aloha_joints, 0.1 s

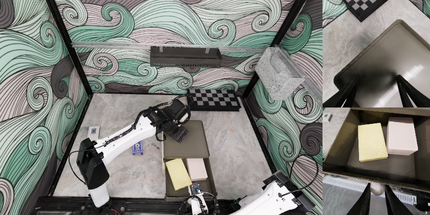R joints 118 87 73 -89 40 111, -8 -68 178, 65 15 -74, 23 -97 0, 28. L joints -50 100 97 -57 -5 -7, 288 -23 221, 39 -35 -85, -67 -75 0, 77. Camera -144 60 877, 66 -1 -75, 2 -100 2
[-0.878, 1.744, 1.699, -0.987, -0.080, -0.130, 0.83, 2.062, 1.520, 1.266, -1.557, 0.694, 1.933, 0.30]

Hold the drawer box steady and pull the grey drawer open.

[-0.880, 1.756, 1.704, -1.028, -0.072, -0.126, 0.84, 2.080, 1.533, 1.280, -1.567, 0.659, 1.945, 0.25]
